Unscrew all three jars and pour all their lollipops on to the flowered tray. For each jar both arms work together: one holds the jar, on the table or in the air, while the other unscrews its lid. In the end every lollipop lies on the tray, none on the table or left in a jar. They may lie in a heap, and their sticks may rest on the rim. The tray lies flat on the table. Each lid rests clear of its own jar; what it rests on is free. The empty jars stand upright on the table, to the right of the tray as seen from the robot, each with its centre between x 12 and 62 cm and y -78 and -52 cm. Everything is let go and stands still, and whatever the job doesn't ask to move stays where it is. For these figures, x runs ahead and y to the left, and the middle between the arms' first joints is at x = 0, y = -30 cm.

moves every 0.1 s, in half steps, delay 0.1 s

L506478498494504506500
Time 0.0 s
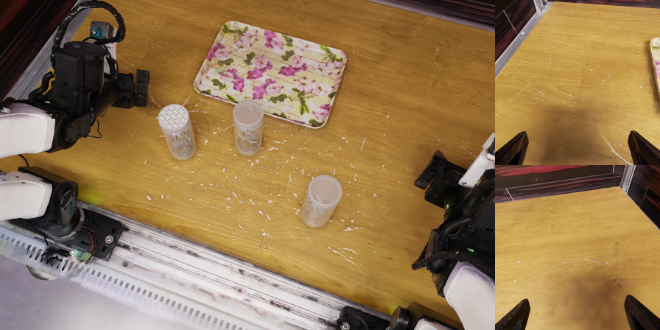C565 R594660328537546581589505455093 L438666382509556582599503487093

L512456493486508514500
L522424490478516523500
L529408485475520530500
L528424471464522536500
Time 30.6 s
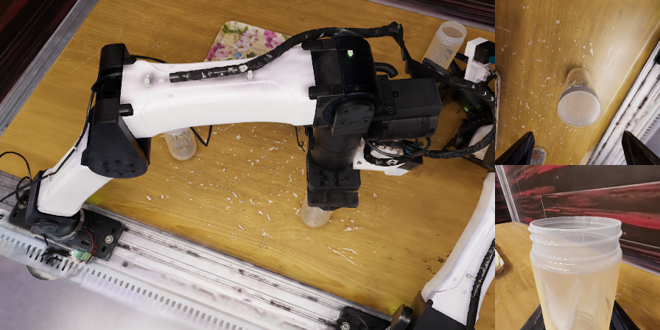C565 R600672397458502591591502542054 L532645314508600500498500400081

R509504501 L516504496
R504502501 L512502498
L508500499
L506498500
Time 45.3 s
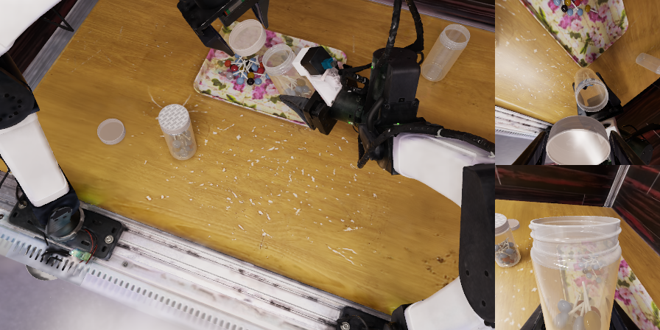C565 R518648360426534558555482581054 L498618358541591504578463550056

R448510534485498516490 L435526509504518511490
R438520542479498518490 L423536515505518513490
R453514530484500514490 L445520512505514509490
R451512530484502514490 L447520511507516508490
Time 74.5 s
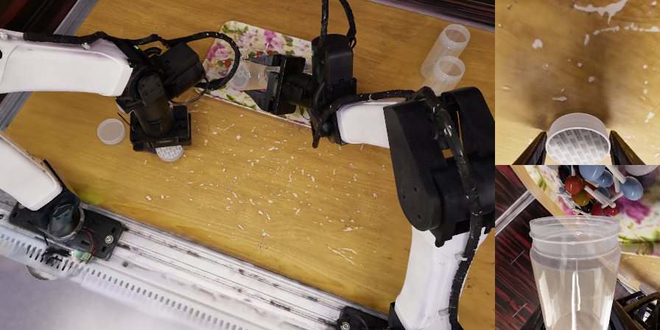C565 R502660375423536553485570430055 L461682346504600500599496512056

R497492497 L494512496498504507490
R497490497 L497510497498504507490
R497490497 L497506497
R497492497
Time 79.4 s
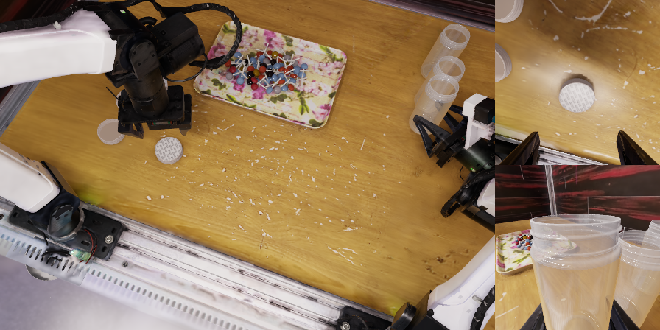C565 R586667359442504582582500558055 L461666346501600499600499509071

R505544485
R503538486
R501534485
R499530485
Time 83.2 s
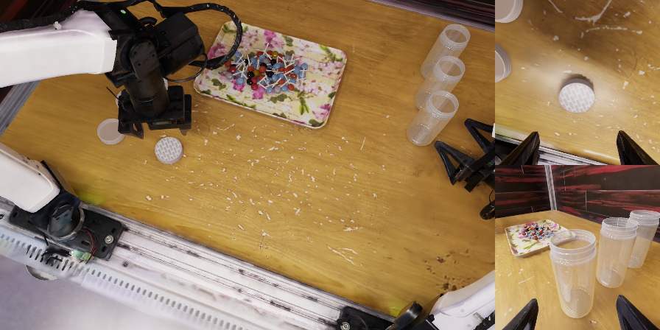C565 R595665346443509582582501557077 L461666346501600499600499509071

hold
hold
hold
R498504501
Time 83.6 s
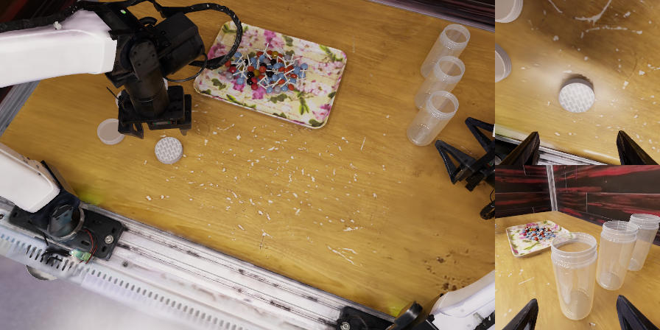C565 R595664346443509582582500557077 L461666346501600499600499509071

R498506501
R498506501
R498506501
R500506500
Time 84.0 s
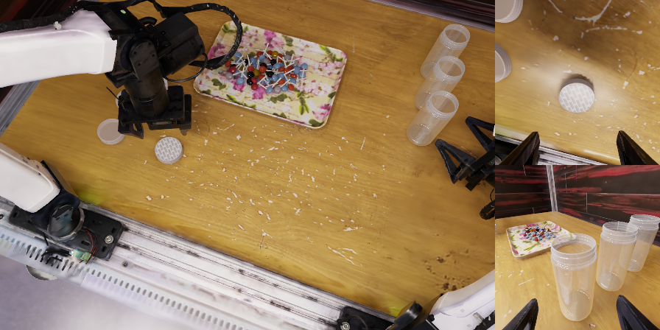C565 R595664346443509582582500557077 L461666346501600499600499509071

R500506500
R499506498
hold
hold
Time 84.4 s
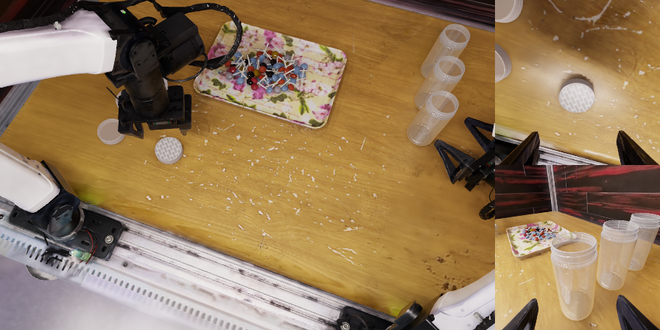C565 R595664346443509581582501558077 L461666346501600499600499509071

hold
hold
hold
hold
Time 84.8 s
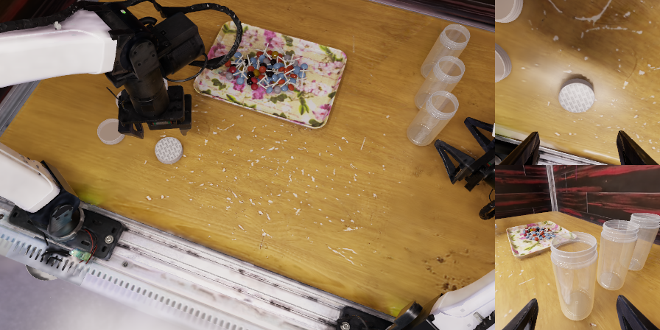C565 R595664346443509581582501558077 L461666346501600499600499509071

hold
hold
hold
hold
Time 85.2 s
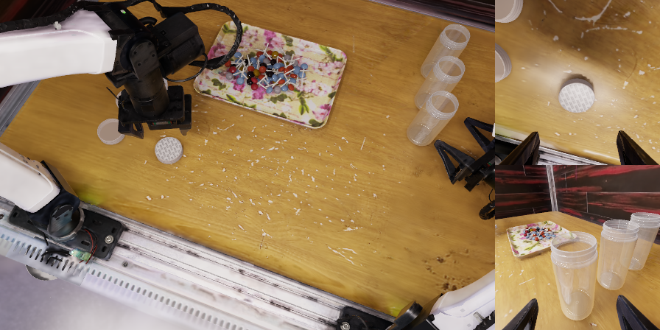C565 R594664346443509581582501557077 L461666346501600499600499509071

hold
hold
hold
hold
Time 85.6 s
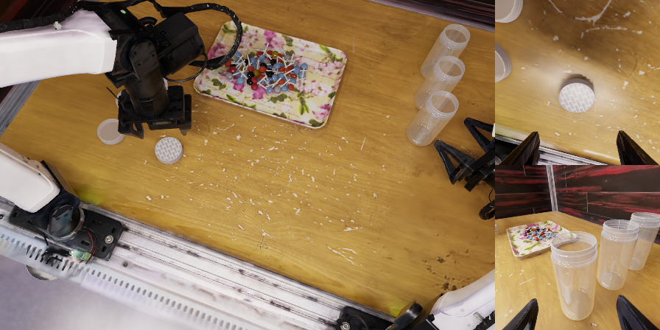C565 R594665346443509581582501558077 L461666346501600499600499509071

done
